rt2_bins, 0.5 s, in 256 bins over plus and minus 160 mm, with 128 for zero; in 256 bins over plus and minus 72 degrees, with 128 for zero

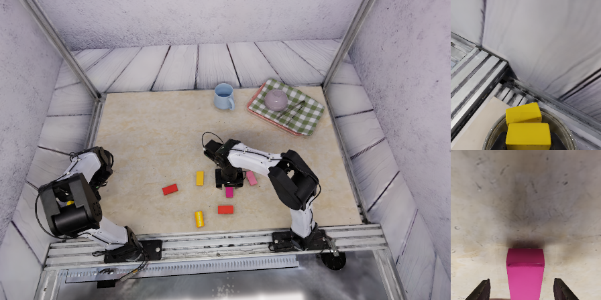R 217 -55 30, -15 2 -99, 0 -100 -2, 52. L 160 500 101, -43 72 -54, 86 50 -1, 29. Camera -116 -20 955, 48 -3 -88, -6 -100 0

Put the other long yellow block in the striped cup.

0 128 128 128 128 128 128 108 128 128 128 128 128 128 202
